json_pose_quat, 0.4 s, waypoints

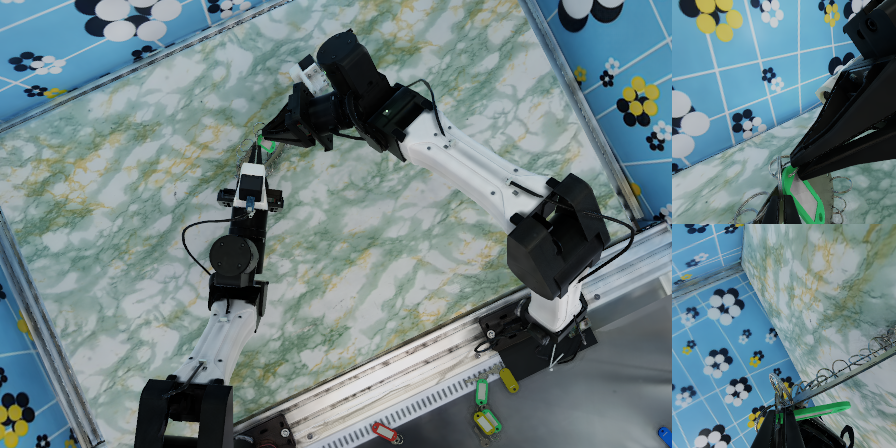R 487 -3 147, 25 87 -43, -45 -29 -84, 3. L 467 34 134, 86 -50 -5, -50 -84 -19, 2. Camera 281 -23 815, 4 -2 -100, -42 -91 0
{"right": {"position": [0.487, -0.003, 0.147], "rotation": [0.533, -0.803, 0.266, 0.023], "gripper": 0.003}, "left": {"position": [0.467, 0.034, 0.134], "rotation": [0.117, 0.680, -0.254, 0.678], "gripper": 0.002}}

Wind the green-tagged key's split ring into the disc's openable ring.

{"right": {"position": [0.488, -0.006, 0.154], "rotation": [0.491, -0.847, 0.146, -0.137], "gripper": 0.000}, "left": {"position": [0.465, 0.032, 0.132], "rotation": [0.121, 0.679, -0.260, 0.676], "gripper": 0.000}}
